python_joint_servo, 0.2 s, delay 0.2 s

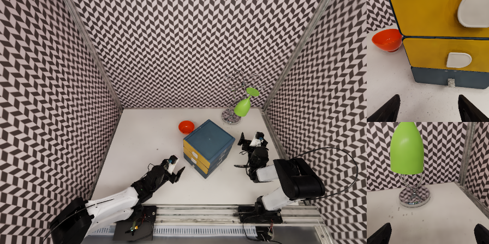R joints 4 90 13 74 14 3, 375 -323 155, 98 -18 -6, -19 -98 -3, 93. L joints -49 51 8 22 -8 0, 215 97 122, 71 -60 -37, -65 -76 -3, 68. Camera -113 55 889, 63 2 -78, 1 -100 -2
right.servo_j([0.068, 1.578, 0.235, 1.296, 0.250, 0.044])
right.gripper.move(0.093)
left.servo_j([-0.853, 0.894, 0.140, 0.383, -0.141, -0.008])
left.gripper.move(0.068)

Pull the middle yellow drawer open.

left.servo_j([-0.962, 0.932, 0.194, 0.339, -0.185, -0.053])
left.gripper.move(0.063)
